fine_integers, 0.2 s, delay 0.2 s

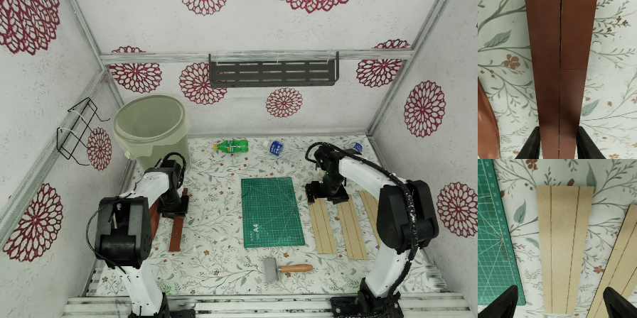R 335 -255 78, 0 0 -100, -4 -100 0, 88. L 335 276 46, -2 -1 -100, -6 -100 1, 35. Camera -104 68 878, 64 -3 -77, -7 -100 -2
33512,-25509,7751,31392,-706,71,8775,33523,27640,4600,31293,-865,-262,3525

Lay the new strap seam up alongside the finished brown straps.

33488,-25501,7732,31391,-700,60,8837,33474,29554,5103,31344,-1301,248,2940
